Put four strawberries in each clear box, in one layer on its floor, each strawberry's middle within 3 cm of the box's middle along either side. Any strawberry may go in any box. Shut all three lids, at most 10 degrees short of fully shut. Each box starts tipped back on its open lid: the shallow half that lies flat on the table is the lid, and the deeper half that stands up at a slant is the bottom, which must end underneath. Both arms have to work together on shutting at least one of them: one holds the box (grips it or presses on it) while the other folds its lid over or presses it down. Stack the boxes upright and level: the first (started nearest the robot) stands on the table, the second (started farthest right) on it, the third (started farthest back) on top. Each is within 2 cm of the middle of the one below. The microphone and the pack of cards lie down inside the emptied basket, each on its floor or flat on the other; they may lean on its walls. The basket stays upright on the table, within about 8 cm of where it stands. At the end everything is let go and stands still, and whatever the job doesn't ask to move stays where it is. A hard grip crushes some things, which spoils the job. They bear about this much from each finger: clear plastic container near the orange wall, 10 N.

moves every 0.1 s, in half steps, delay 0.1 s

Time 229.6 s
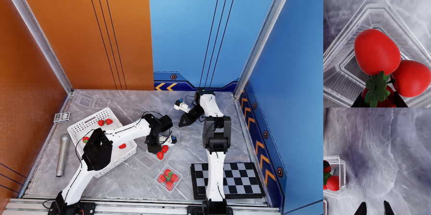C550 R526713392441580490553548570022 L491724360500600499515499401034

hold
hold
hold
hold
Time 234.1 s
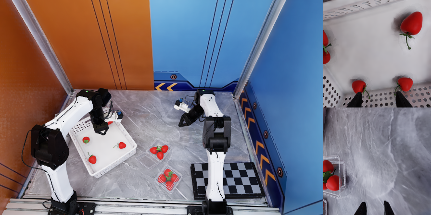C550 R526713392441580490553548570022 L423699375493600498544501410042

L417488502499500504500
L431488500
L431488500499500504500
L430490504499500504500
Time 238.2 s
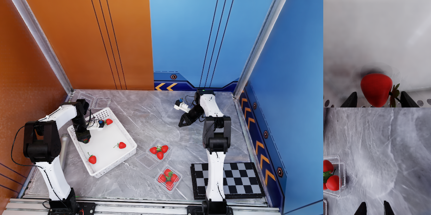C550 R526713392441580490553548570022 L393722376488599492548498412054

L499516504
L498514502
L500510502
L501506504
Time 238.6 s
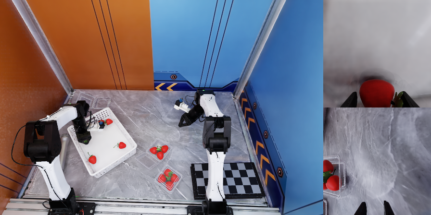C550 R526713392441580490553548570022 L393724376489599492548499412054

L501502504
hold
hold
hold
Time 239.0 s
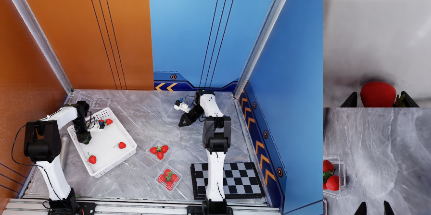C550 R526713392441580490553548570022 L393725377489599493548499412054

L500500502500500500474
L500500500500500500474
L500500500500500500486
L500500502500500500492
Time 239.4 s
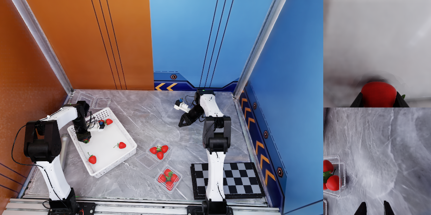C550 R526713392441580490553548570022 L393725377489599493548499412037

L500500502500500500492
L500500500500500500492
L502480502
L505462503
L507434503502504500490
L507412505504506497490
L508382501506512497490
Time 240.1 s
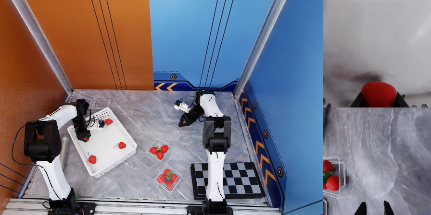C550 R526713392441580490553548570022 L393722377488599492547499412036

L512354496507516495490
L541350490511520492490
L572360481511520492490
L597408470507518491490
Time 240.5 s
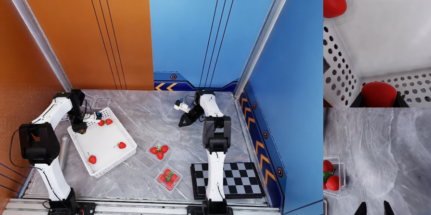C550 R526713392441580490553548570022 L394704380489599498542503409036

L608446468505514491490
L603470471505508491490
L568478478505500493490
L566478480507498493490
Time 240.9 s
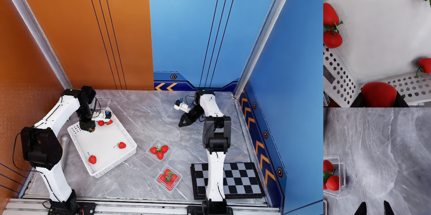C550 R526713392441580490553548570022 L410698378492600501532503405036

L572476483509498493490
L588474483511500492490
L573474489511500492490
L572474491511498492490
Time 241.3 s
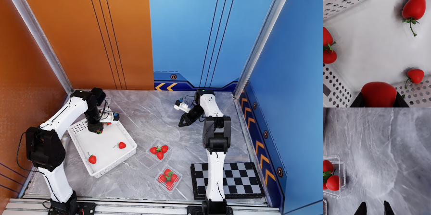C550 R526713392441580490553548570022 L421698375493600501529503404036

L574474493513498492490
L590474493515500492490
L574474497515500492490
L575474501515498490490
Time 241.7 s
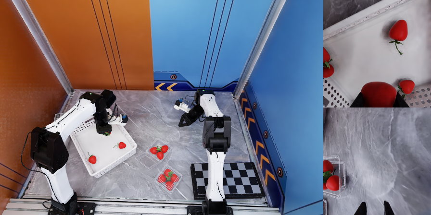C550 R526713392441580490553548570022 L432698373495600503526504404036

L578474505515496490490
L593474502515498490490
L577480501511500490490
L575488501509500493490
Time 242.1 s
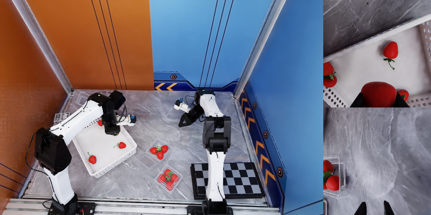C550 R526713392441580490553548570022 L444696372498600508524508403036

L577490501509498493490
L593488500511500492490
L577486499509500493490
L575486501511500492490
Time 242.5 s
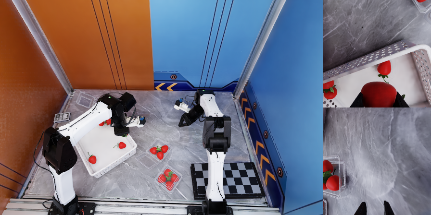C550 R526713392441580490553548570022 L455697371500600509522509403036

L575486503511498492490
L591486501511500492490
L575488499509500493490
L574488497509500493490
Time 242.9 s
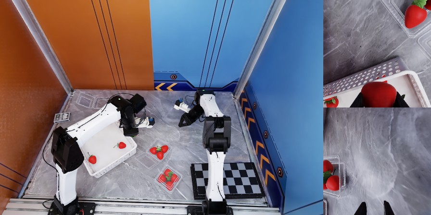C550 R526713392441580490553548570022 L467696370503599512520511403036

L574486497509500495490
L589484499511500492490
L570488494509500495490
L567494490507500495490
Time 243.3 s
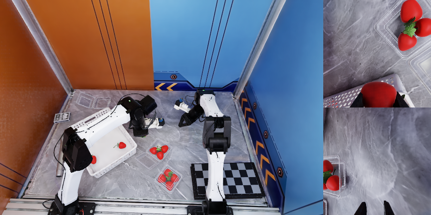C550 R526713392441580490553548570022 L479696370506599515518514403036

L572494493507500495490
L587494497509500495490
L566496494510500497490
L545524489502500502490
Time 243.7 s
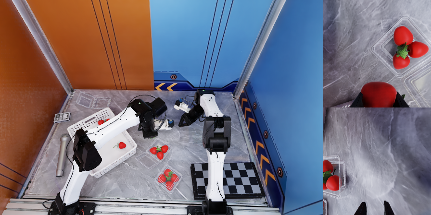C550 R526713392441580490553548570022 L490697369509598517516516402036

L525548494497498508490
L525566502496496511490
L521576505496496511490
L512568502495496509490
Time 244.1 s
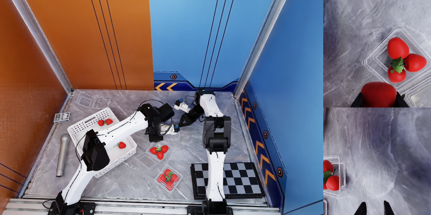C550 R526713392441580490553548570022 L495707368504599514514513402036

L512550502499498506490
L512542502
L510534501500498502490
L508530501
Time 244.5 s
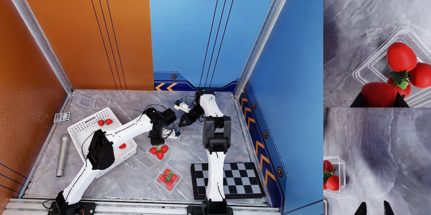C550 R526713392441580490553548570022 L495716368500599510514510401036

L510526502
L510524502
L510522502
L513520504
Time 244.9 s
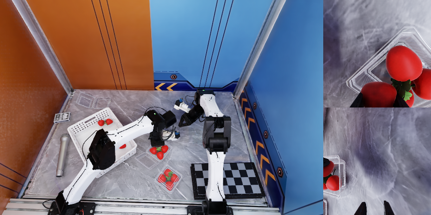C550 R526713392441580490553548570022 L495720368499600509514509401036

L510520502
L510522502
L508518501
L510512501
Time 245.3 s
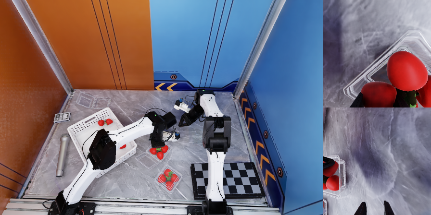C550 R526713392441580490553548570022 L495722368499600510514510401036

L508506501
L508504499
L508504499
L506504499
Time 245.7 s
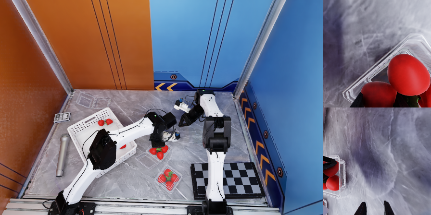C550 R526713392441580490553548570022 L495723368500600510514510401036

L504504499
hold
hold
hold
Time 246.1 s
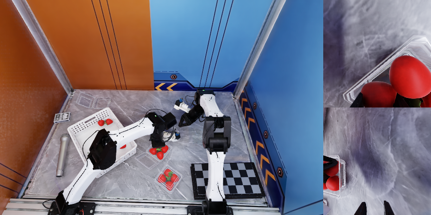C550 R526713392441580490553548570022 L495724369500599511515511402036

hold
hold
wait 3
L500500500500500502514
L500500500500500502508
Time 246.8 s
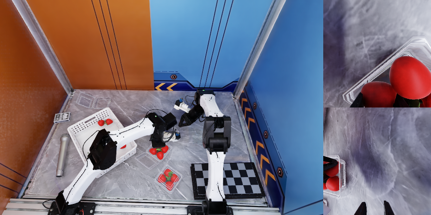C550 R526713392441580490553548570022 L496724369499599511515511402038

hold
L500494500
L502490502
L502490502
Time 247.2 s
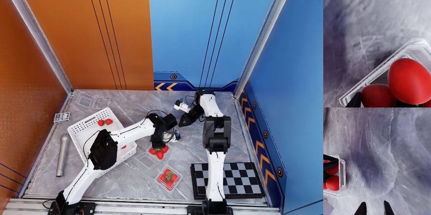C550 R526713392441580490553548570022 L496725368498599511515511402044

L502492502
hold
hold
L500482498
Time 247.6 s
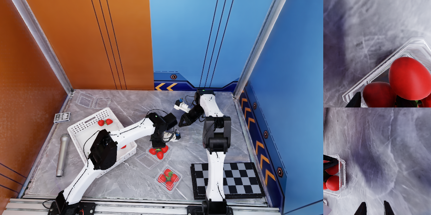C550 R526713392441580490553548570022 L496724369499599511515511402044

L501462496
L501438496501496496500
L499424494503494492500
L494416489502490490500
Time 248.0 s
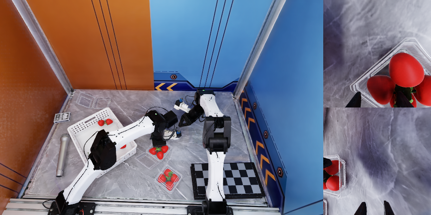C550 R526713392441580490553548570022 L497719369500599512516512402044

L492398485506486485500
L496388488508486483500
L493386479512482474500
L487400466514478470500
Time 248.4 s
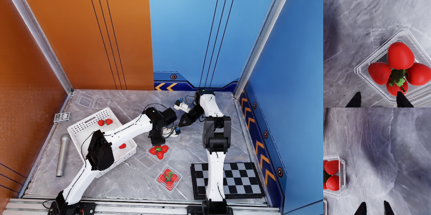C550 R526713392441580490553548570022 L495710367501599513522513403044

L476428447515472465500
L482444444518466457500
R488504486500500502500 L486460443521462452500
R475506469 L490466447525460448500
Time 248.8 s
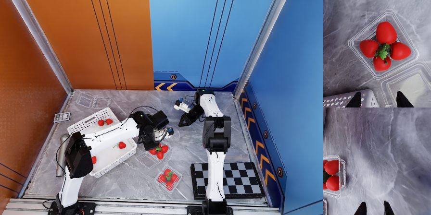C550 R526713392441580490553548570022 L487703356508598517535513407044

R460506449505500505500 L493468453527460448500
R443494446511500506500 L494466458527460448500
R446482465517500508500 L503464479522466454500
R444482474520502509500 L501466480522466456500
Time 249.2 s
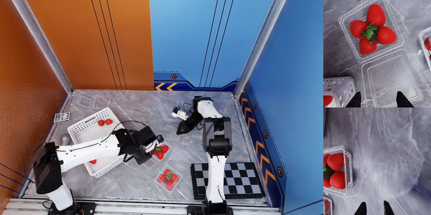C550 R522717380441580486553551568022 L481703344520594527552513416044

R445492472518504512500 L496470472520464459500
R453496469514504510500 L490476471519470465500
R456492478514504510500 L488472471517470463500
R463488493516504510500 L491470479519470463500
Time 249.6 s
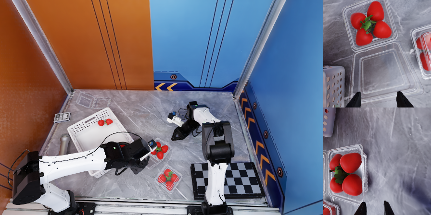C550 R515718372440579489553550569022 L478703336527589536564511424044

R469488493513504508500 L487476478517470465500
R473488496511502506500 L492476485514476472500
R480486503509502507500 L493476493512478474500
R485486506507500507500 L493478497513480476500
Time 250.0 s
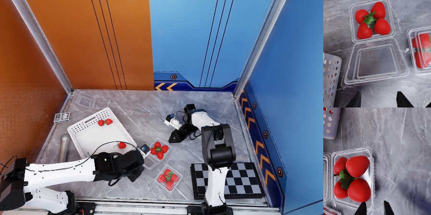C550 R512718370438578492553548570022 L475702331532584544573508432044

R489486506507500505500 L493480495511482478500
R490488503507500505500 L493480495511484480500
R490488503505500505500 L495480497511486480500
R490488501505498505500 L493482497509486480500
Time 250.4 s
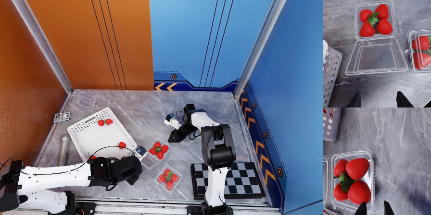C550 R511718370438578494553548570022 L474701328533581548578505437044

R492488503505498503500 L492482497510488482500
R494490501 L496482501508490485500
R496494501 L499482504508492487500
L499484508506494489500
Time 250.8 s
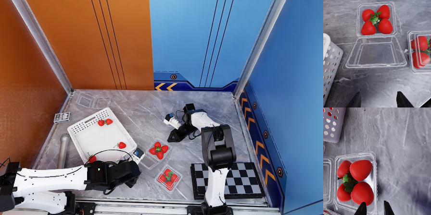C550 R510716370437577494552548571022 L473701326534579551580504440044

L499486508506496489500
L501486508506496489500
L499486508506498489500
L501486508505498491500
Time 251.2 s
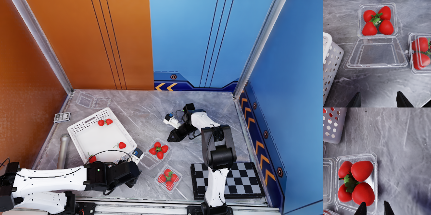C550 R510716370436577495552548571022 L472701327535578552581503442044

L503490506503498493500
L503496504
hold
hold
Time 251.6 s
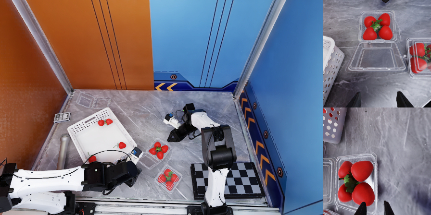C550 R510716370436577495552548571022 L473699327537575554582501442044

hold
hold
R488516502 L501516504
R474532504500504500500 L503532510500502502500
R470540502 L504544514
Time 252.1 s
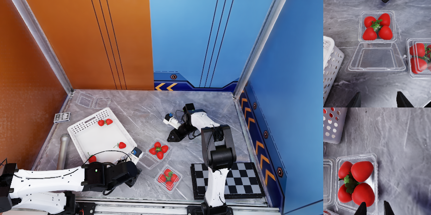C550 R509716371436577495552548571022 L473700327538575554582501442044

R472544502 L508546515
R481538507 L512542512
R487538508 L513532508
R493536505 L513520504
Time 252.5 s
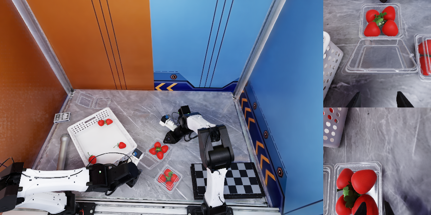C550 R504719370436576496551547572022 L472707329536575555582502443044

R499530504 L510518502
R502526502 L508520501
R504524501 L506528501
R504524499 L504530499496504503500
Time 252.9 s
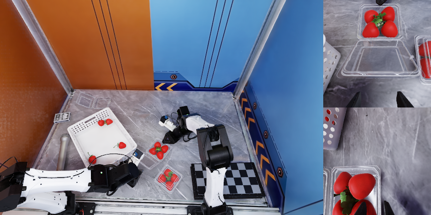C550 R503720371435576497552547572022 L473708330537574555582501443044

R504526499495500497500 L506528499496504503500
R504522499 L506522499
R504514499 L506516499
R504506501 L504512499
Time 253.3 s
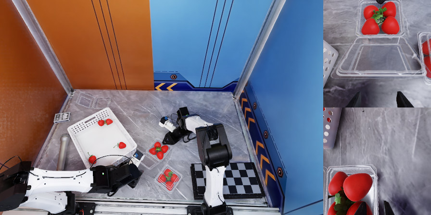C550 R504723370436576495552548570022 L473711330537575555582501443044

R502500502 L504512499
L502512498496504503500
L502510498
L500506498
